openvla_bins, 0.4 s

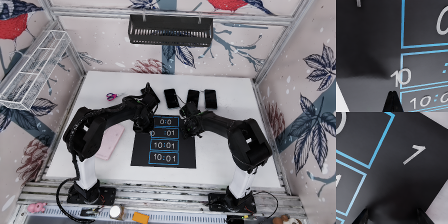R 108 112 955, -13 34 93, 90 -35 25, 63. L -106 103 931, 12 53 84, 99 -2 -13, 0. Camera 872, 2 -55 -83

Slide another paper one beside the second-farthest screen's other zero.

128 128 128 128 129 129 174 132 131 139 128 129 128 0
